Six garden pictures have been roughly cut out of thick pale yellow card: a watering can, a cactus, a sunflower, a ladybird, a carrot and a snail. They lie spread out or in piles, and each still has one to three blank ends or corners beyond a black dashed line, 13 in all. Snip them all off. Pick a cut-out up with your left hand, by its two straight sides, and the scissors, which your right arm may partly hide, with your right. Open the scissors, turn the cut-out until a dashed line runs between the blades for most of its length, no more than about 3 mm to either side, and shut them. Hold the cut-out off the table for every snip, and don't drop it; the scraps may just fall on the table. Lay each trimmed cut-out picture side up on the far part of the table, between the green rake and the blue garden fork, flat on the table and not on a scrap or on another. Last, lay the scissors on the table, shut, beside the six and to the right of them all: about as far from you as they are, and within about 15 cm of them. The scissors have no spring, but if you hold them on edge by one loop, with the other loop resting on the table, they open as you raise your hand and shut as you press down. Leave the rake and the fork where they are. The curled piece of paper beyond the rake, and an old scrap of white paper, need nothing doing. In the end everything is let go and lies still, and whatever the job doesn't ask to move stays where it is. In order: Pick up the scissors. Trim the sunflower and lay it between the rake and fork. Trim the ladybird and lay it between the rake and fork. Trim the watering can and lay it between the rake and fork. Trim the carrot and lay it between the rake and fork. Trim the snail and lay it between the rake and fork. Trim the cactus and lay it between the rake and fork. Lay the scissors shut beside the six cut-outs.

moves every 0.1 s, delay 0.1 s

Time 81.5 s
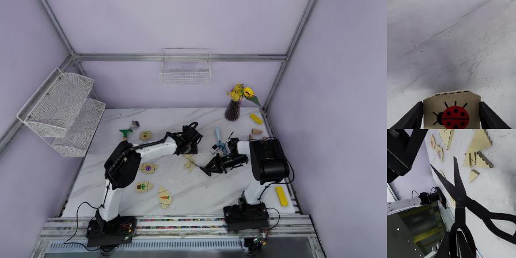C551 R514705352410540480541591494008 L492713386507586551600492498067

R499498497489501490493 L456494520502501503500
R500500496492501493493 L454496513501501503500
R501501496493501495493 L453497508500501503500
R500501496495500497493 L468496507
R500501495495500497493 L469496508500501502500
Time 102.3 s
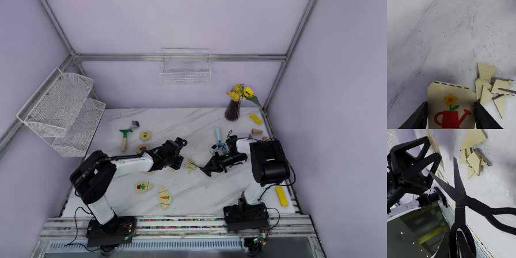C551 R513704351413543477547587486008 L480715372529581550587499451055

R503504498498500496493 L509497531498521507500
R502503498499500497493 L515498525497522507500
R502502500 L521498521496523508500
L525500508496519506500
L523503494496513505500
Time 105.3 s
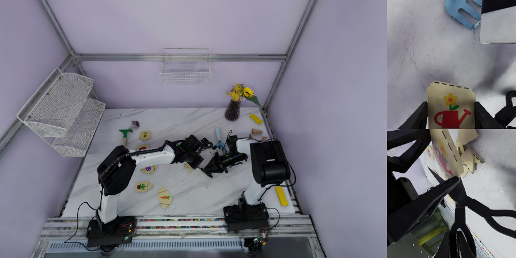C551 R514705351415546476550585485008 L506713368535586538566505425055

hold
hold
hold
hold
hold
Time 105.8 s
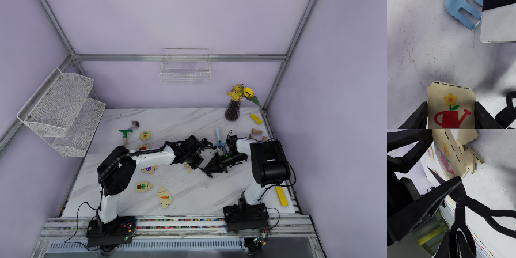C551 R514705351415546476550585485008 L506714368535585538567505426055

R500503499504499506493
R502506499508498512493
R503510498511498516493
R504514495513497519493
R503513494515497520493
R502511495517496521493
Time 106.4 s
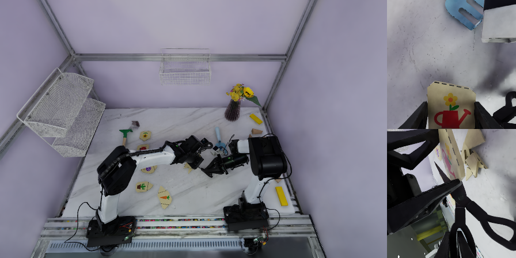C551 R515707351409535478537593494008 L506714368535585538567505426055

R501513494513496514493
R500517493509496506493
R500519493506496499493
R500521494503497497493 L502499499
R499513494501498497493
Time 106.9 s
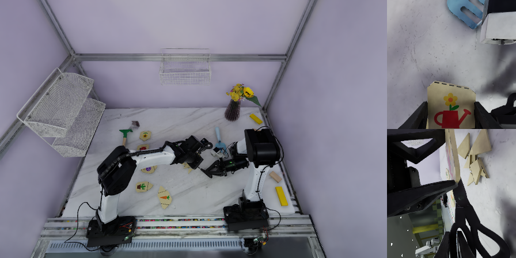C551 R516711351405525480524597507008 L505714369534585539567506426055

R499505493499498498493
R499497493499499500493
R499490493499500502493
R500488493496500497493
R500486493491501492493
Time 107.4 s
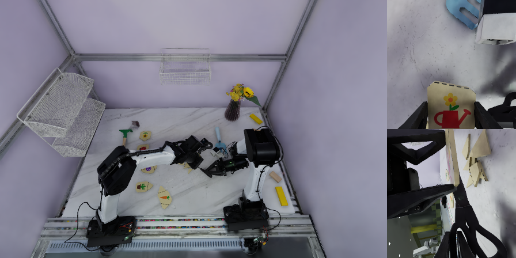C551 R515711352405524480523597509008 L506714368535585539567506426055

R499487493486502486493 L494499507
R499489493482503481493 L487498514
R499493493480504480493 L477497524
R500497494479505479493 L469496533
R501499496481504481493 L469496533
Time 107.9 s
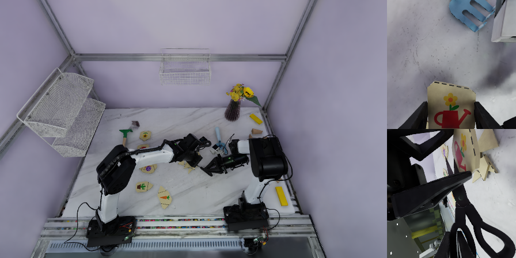C551 R514704351409536479537593498008 L503713372536585538567504426055

R502502496486503486493 L471494532501499501500
R503504496490502490493 L472494531501499500500
R503505494493502493493 L471495532500498500500
R502504495496501495493 L466496533499492501500
R502503495497500496493 L464498532498486502500
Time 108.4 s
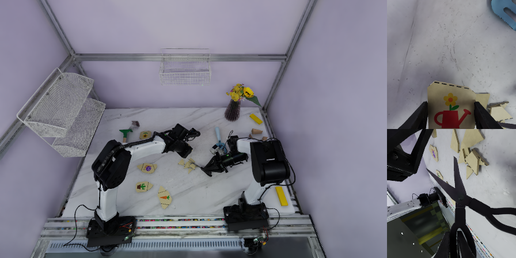C551 R514704351413543477547587486008 L491712384534585540571505430055

R502504495498500496493 L473501522497488502500
R501504496498500497493 L470505521495484502500
R501503496 L465506524495481503500
R501502497 L468505522496482502500
R501502497 L464505524496480503500
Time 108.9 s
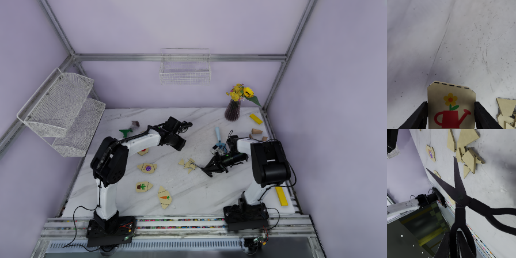C551 R514704351414546477550585484008 L481712393527587541581503442055

R500501498 L462505524495479503500
L469504521496482502500
L464504523496480502500
L460505523495478502500
L467505520495482502500
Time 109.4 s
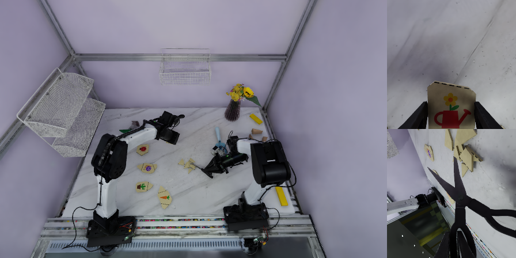C551 R515705350414546476550585484008 L470712402518589542592501460055

L463506521495480502500
L460506521494479503500
L467506517495482503500
L463506518495480502500
L460507518494479502500
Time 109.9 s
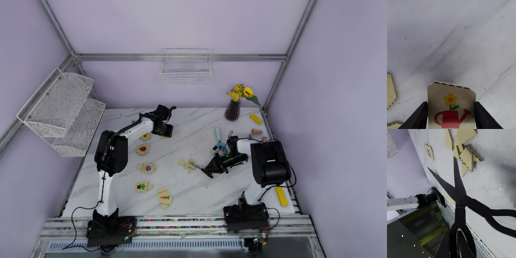C551 R514705350414546476550585484008 L460712411509591541598499481055

L458513520495478503500
L456519520497478504500
L462529508496483505500
L472531502497488505500
L480526500498492505500
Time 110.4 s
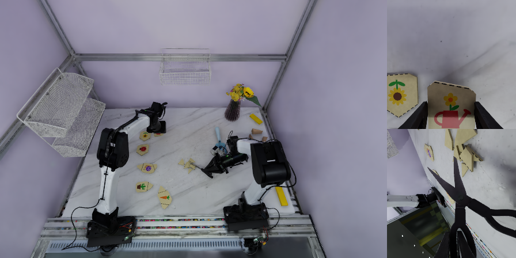C551 R514705350414546476550585484008 L448717417499592539600500502055

L485524500499494504500
L487522501500495503500
L491521501500497502500
L493519501499498502500
L494515502
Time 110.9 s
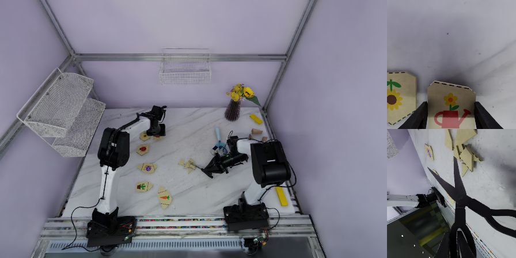C551 R514705350414546476550585484008 L446723417497593538600501505055

L497512501499500501500
L499510500
L501510499499502500500
L500510498
L501510497
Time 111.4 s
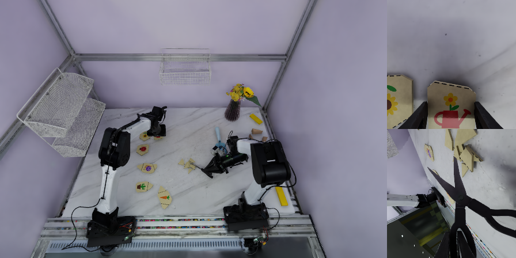C551 R514705350414546476550585484008 L447724417498592538600501505055

L502509497498502500500
L501509497498502501518
L500509497498502501518
L499509497498501501511
L498509498
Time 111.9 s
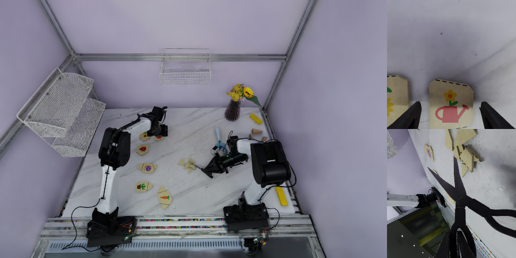C551 R514705350414546476550585484008 L448724417499592538600499504072

L498509498
L498509498
L498507498
L498504498
hold
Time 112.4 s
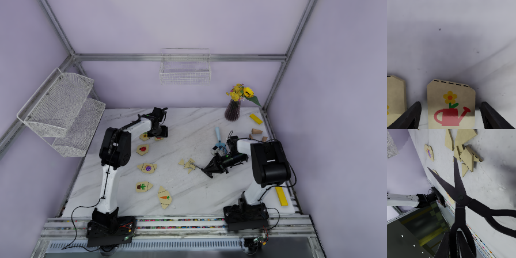C551 R514705350414546476550585484008 L448726417499593537600500503072

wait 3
L499494499
L499488499
L499479499
L499471499
L499461500
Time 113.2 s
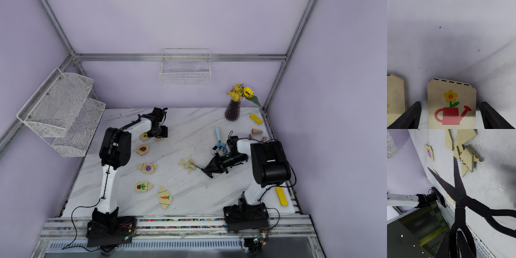C551 R514705350414546476550585484008 L448726416498594535600501503072

L500453502
L503456487502497500500
L506460472502495499500
L507466465501494499500
L508473461501492499500
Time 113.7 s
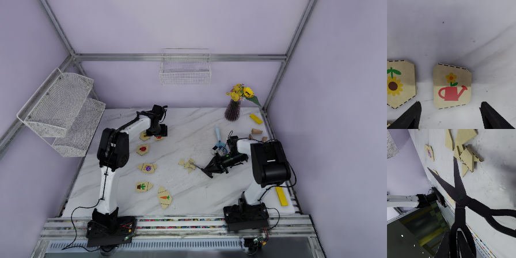C551 R514705350414546477550585484008 L448719411497595533600502504072

L507480462502491499500
L505486459501489499500
L504483475503491499500
L506481479505490498500
L506482475505490498500
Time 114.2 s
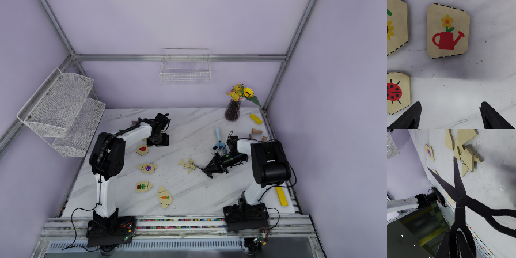C551 R514705350414546477550585484008 L451719393494596527599503510072

L506485464504489498500
L506483475504491498500
L506483477505491497500
L505485475504490498500
L505488463503489499500
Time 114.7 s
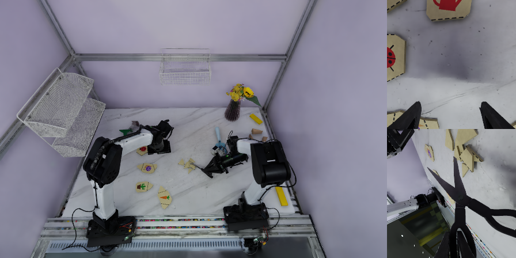C551 R514705350414546477550585484008 L454719381493596526598503517072

L506486474503491498500
L504487473503490498500
L503488471503489498500
L503490462502488499500
L505488472502491499500
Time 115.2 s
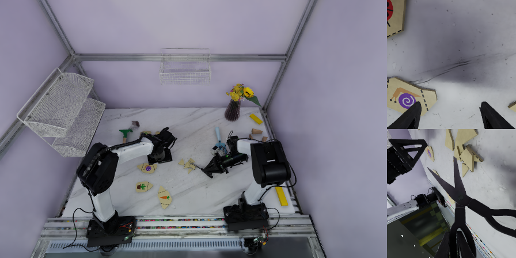C551 R514705350414546477550585484008 L457719367491597524597503525072

L504488473502490498500
L501491469502489499500
L501493459501488499500
L502491469501491499500
L501491471501489499500
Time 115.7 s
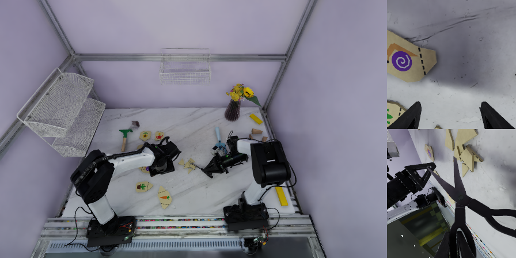C551 R514705350414546477550585484008 L460720352491597522595502531072

L501492468500488499500
L501494459499488499500
L500493468500491500500
L498493471500490499500
L498493474500490499500
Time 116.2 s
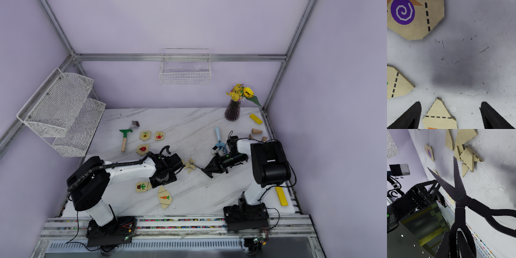C551 R514705350414546477550585484008 L463721340490597521592501538072

L499493472499491500500
L499493475499492500500
L498493480499492500500
L496493482499493500500
L496493484499494500500
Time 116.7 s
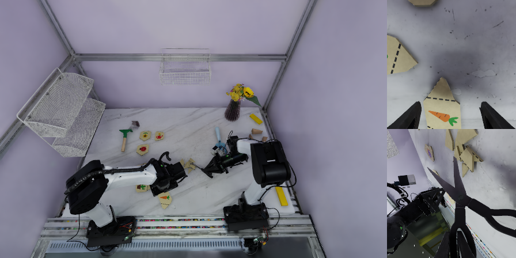C551 R514705350414546477550585484008 L465721332489597520590501544072

L495493485499494500500
L495493486499495500500
L495493487499495500500
L496492487499496500500
L495492489499496500500
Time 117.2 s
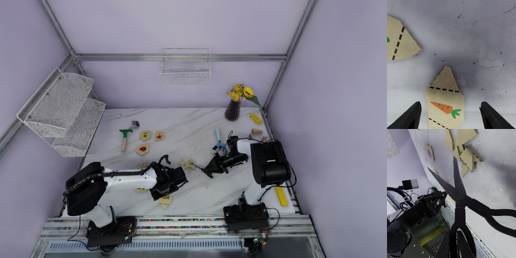C551 R514705350414546477550585484008 L465721327489598519588501547072

L495492492499497500500
L494492494499497500500
L494492495
L494492495
L494492496
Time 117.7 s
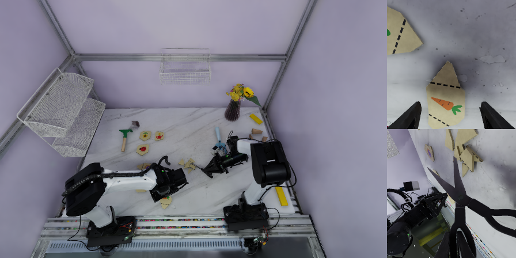C551 R514704350414546477550585484008 L466721326490598518587500549072

L494494496
L496497497
L497499498
hold
hold
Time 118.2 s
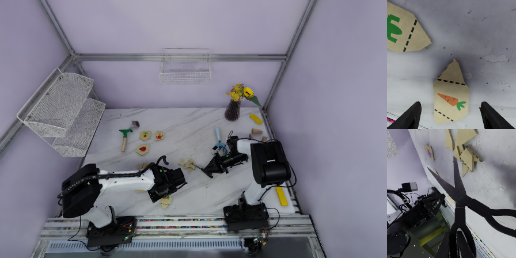C551 R514704350414546477550585484008 L464719325489598518587501550072

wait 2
L502506499
L503510497
L504513497
L506513499
L506513501
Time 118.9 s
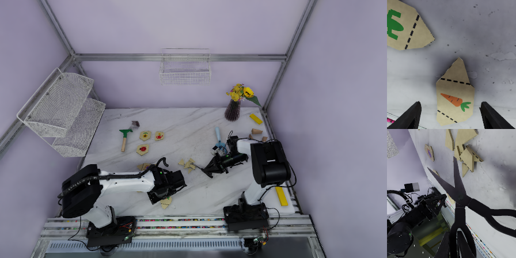C551 R514704350414546477550585484008 L464721323488598517587502549072

L505514502
L505514502
L505514502
L505513502
L504510502
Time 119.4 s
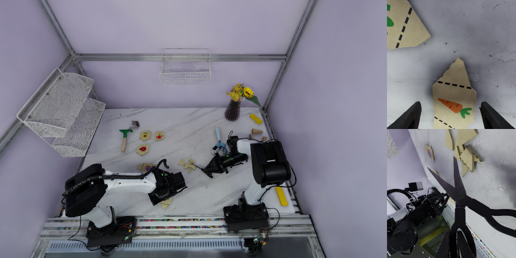C551 R514704350414546477550585484008 L464724323489598517587501550072

L504508502
L503506502
L503506501
L502506501
L502506501
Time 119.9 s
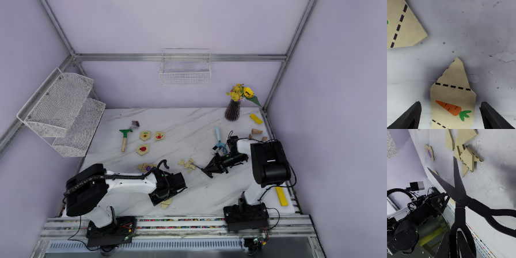C551 R514704350414546477550585484008 L464725323489598518587500550072

L502505501
L501503501
hold
hold
hold
